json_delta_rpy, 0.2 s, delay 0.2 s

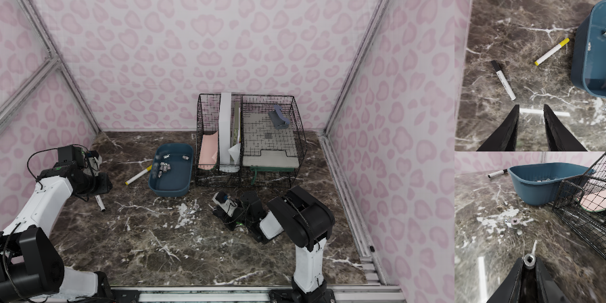R 304 -35 15, 42 78 -45, 88 -47 1, 18. L 337 366 133, 45 -2 -89, 14 -99 10, 38. Camera -127 -62 879, 65 -1 -76, -1 -100 1

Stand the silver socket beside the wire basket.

{"right": {"grip": 0.00}, "left": {"position": {"x": 2.1, "y": 14.4, "z": -20.0}, "rotation": {"roll": 0.1, "pitch": 2.2, "yaw": 3.7}, "grip": 0.42}}
